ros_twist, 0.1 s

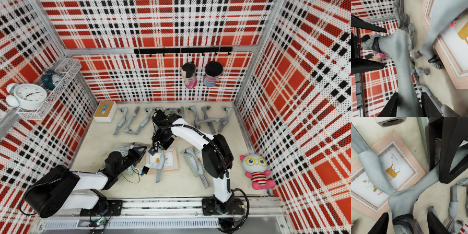R 284 18 136, 0 38 -92, 52 79 33, 54. L 274 105 108, 73 -64 -25, -7 29 -95, 29. Camera -128 -83 876, 64 1 -77, -1 -100 -2

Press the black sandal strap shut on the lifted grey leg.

right_twist: {linear: {x: 0.000, y: 0.004, z: 0.000}, angular: {x: 0.00, y: 0.02, z: 0.00}}
right_gripper: {position: 0.054}
left_twist: {linear: {x: 0.000, y: 0.000, z: 0.000}, angular: {x: 0.00, y: 0.00, z: 0.00}}
left_gripper: {position: 0.008}
